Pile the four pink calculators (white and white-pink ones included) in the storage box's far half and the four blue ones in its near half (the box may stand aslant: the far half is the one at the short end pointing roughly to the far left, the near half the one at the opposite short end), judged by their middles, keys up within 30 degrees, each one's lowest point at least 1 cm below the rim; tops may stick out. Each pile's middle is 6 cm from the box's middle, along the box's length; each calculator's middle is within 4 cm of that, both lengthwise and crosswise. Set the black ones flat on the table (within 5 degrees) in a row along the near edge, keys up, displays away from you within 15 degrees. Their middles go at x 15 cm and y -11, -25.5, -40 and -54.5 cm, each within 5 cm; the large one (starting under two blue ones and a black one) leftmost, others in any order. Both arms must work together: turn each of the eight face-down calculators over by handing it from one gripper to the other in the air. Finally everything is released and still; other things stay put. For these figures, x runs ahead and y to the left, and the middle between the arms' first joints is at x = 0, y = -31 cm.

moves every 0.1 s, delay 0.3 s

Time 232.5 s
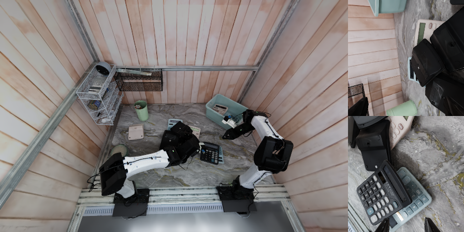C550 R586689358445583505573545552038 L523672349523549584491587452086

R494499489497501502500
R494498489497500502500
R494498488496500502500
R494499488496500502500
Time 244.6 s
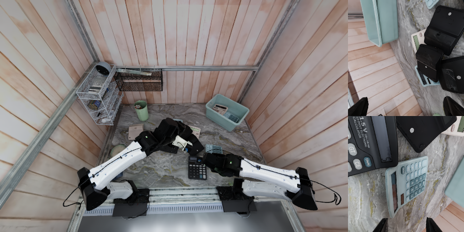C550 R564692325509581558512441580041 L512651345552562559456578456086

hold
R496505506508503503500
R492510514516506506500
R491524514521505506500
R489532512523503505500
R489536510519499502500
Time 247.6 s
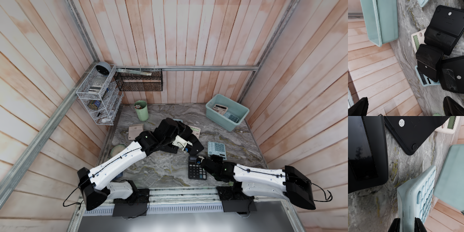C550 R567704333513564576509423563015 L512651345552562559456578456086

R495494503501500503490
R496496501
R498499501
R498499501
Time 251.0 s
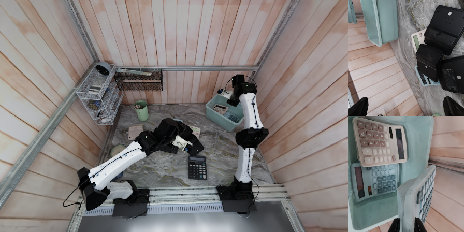C550 R604655413526583550550444566015 L512651345552562559456578456086

R501508502
R500503501
hold
R500498500
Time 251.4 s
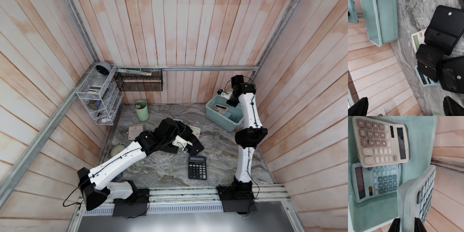C550 R605658413527584548551446567015 L512651345552562559456578456086

hold
hold
hold
hold
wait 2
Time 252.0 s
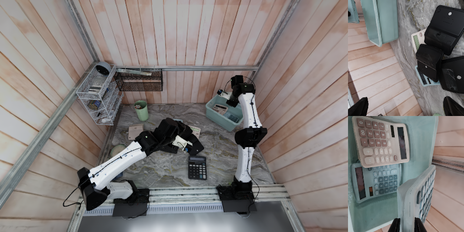C550 R605658413527584548551446567015 L512651345552562559456578456086

R500508501500503501490 L493505505500499501500
R500516503499507503490 L487510510500497501500
R500524508500508503490 L471520520499492503483
R500525513502508503490 L461531526498490505483
R502531515503505502490 L450539531496487506476
R504530515505503501490 L447541533495485506485
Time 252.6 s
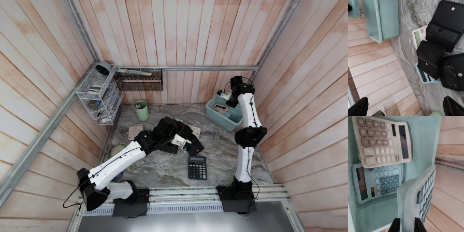C550 R605661413527585546554447566015 L509651348549562561459579454083

R509531511505501501490 L445540533494484505478
R512521507508501500490 L445539533494484505485
R513510503509501500490 L444542535492483505477
R513506500509501500490 L444546535491483505485
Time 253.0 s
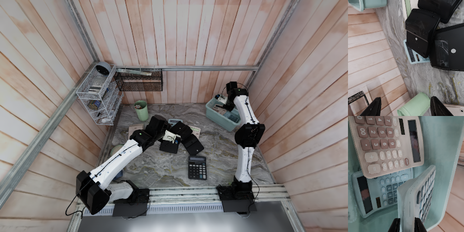C550 R605677415528588539557452566015 L491661359533566567465575444053

R508505497506500501490 L443548535490483504478
R504504496504499501490 L442547534490483504485
R501494498504498501525 L442545534490483503487
R498489497504498501525 L443544535490483502494
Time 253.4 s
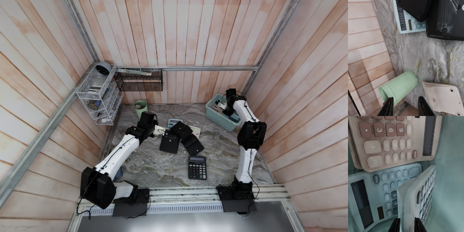C550 R609689414529588538559452565015 L469671371514571569478571433024

R497486493502498501520 L444539537492483502500
R496485490 L443536538493482502500
R494478483498498501500 L446537537494484501500
R492472476496499501500 L447540535494485501500
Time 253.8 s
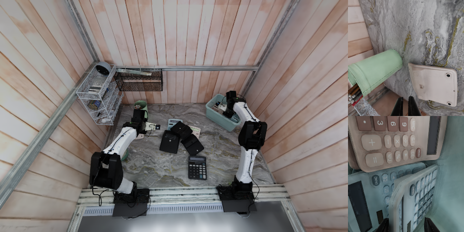C550 R611692414530587538560451564038 L448684383497578563492562422005

R491461475496499501500 L457539528495489501500
R490449477 L465537522495492501500
R489447485502498501500 L479529512496496500500
R489452489503498501500 L487523507496498500500
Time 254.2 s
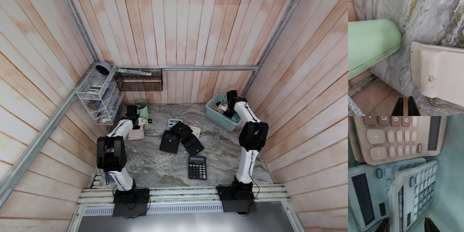C550 R611689411530588536560453565038 L429695395485581557506559419005

R492467491502499501500 L495517501496499500500
R493480491 L499514500496500500500
R494492490 L500513498496500500500
R494497491 L500514498496501500500
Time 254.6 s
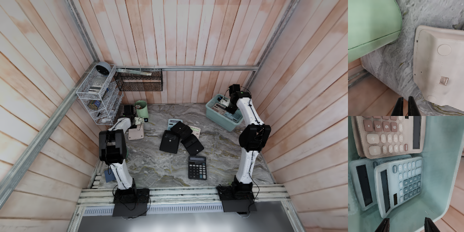C550 R609674411530586541559450563038 L422701400481581555511557419005

R495499492 L500515497496501500500
R495498494 L500515497496500500500
R495498494 L500513497496500500500
R495498494 L500509497497500500500
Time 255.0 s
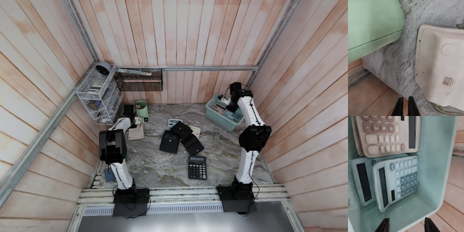C550 R609671410530586541559449563038 L421701400481581555511558419005

R495498495 L500504497
R496497496 L500501498
R497497497 L500501498
R499497498 L500501498
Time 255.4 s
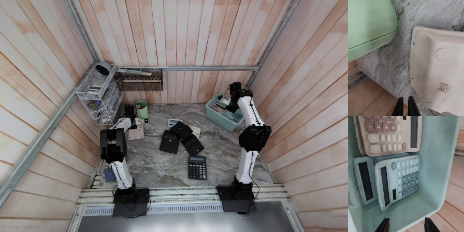C550 R608671409530587540559450563038 L421704400481583553511556418005

R499496499 L500501498
R499497499
R499498499
hold
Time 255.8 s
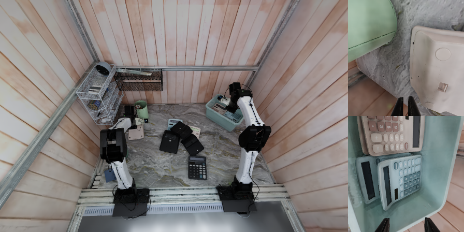C550 R608671409530587539559451564038 L421704400481583553511555417004

hold
R500503500
R500503500
R500503500
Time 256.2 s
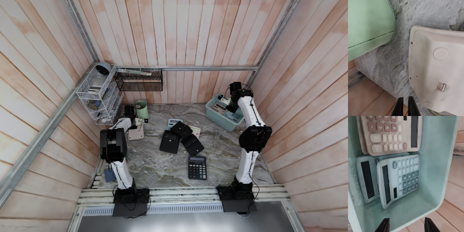C550 R608670409530586540559450563038 L421704399481583552511555417004

R500503500
R500503500
R500502501
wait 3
L500504505501501499500
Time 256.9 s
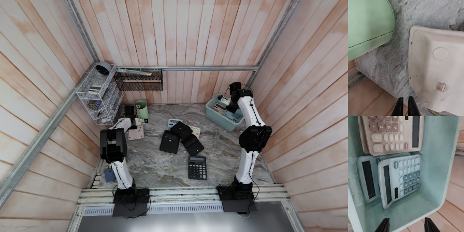C550 R608670408530587540559451564038 L421705399481583552511555417004

L499508509502501499500
L498515513
L498520517
L498519517
L498516517503501499500
L499510515503501499500
L500505514504501499500
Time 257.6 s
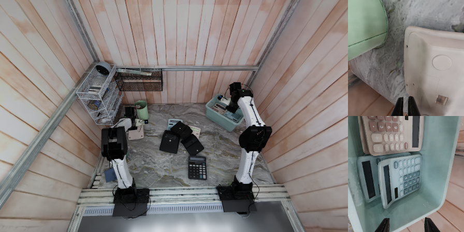C550 R608670408530587540559451564038 L420710401481584551511553416004

L501501509504500499500
L502500505504500499500
L504499498503500498500
L507500492503500498500
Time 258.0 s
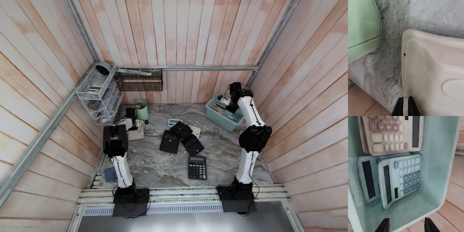C550 R608670408530587540559451564038 L419715403481584551511553416004

L510500483
L513497477
L516498469
L518498467
